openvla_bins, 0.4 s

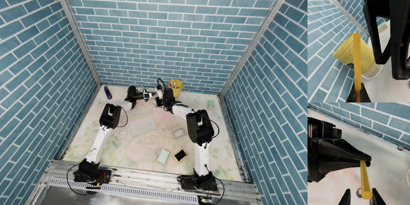R 31 -33 990, -43 -23 87, 87 -38 32, 30. L 9 -71 1026, 98 -16 12, 15 98 12, 6. Camera 861, 2 -64 -77

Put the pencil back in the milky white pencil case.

128 126 126 172 110 144 82 128 128 128 128 128 128 0
